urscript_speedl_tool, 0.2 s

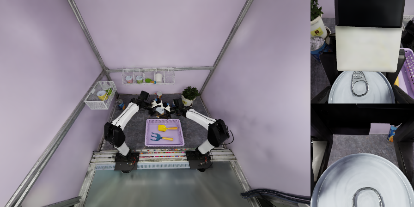R 37 656 425, -94 35 -1, -1 0 100, 74. L 29 617 426, 85 53 0, 2 -2 -100, 74. Camera 877, -1 77 63, 100 1 0

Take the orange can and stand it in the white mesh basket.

speedl(in_tool([0.002, 0.008, -0.008, -0.04, 0.00, 0.00]), a=5) # right
rq_move(73) # right
speedl(in_tool([-0.003, 0.009, 0.005, -0.01, 0.00, -0.01]), a=5) # left
rq_move(84) # left
